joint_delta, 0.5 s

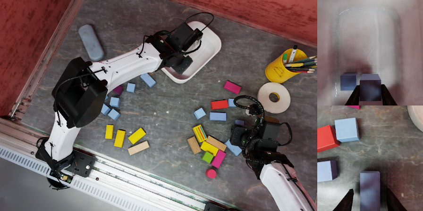R joints 11 89 35 -8 -1 1, 314 -246 21, 46 8 -89, 17 -98 0, 46. L joints -29 130 101 -34 -1 -3, 478 43 57, 42 -21 -89, -43 -90 1, 29. Camera 125 13 786, 21 7 -97, 35 -94 1

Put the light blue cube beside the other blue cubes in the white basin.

R500515501510500500472 L502512503501497500513
